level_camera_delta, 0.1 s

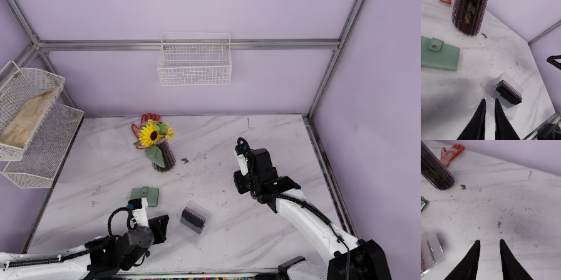R 105 729 437, -26 73 63, 92 -1 39, 29. L -155 783 301, 38 52 76, 82 -57 -2, 15. Camera 882, 0 78 63, 100 0 0

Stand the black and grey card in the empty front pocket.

R481497487491490499499 L520488490498494487489
